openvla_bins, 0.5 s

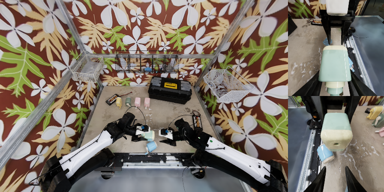R 118 288 620, -78 34 53, 8 -77 63, 45. L 13 264 607, 82 41 41, -7 76 -64, 54. Camera 795, 0 -63 -78

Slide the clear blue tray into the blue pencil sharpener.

173 134 142 124 167 148 209 135 116 145 130 115 83 34
